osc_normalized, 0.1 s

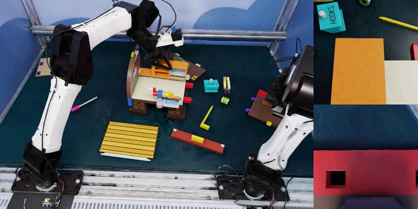R 322 -473 41, 44 -25 -87, -50 -86 0, 57. L 394 -53 155, -10 -68 -72, -99 14 0, 38. Camera -296 -34 686, 67 3 -74, 4 -100 0

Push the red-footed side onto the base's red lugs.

[0.000, 0.000, 0.000, 0.000, 0.000, 0.000, -0.20, 0.000, 0.000, 0.000, 0.000, 0.000, 0.000, 1.00]
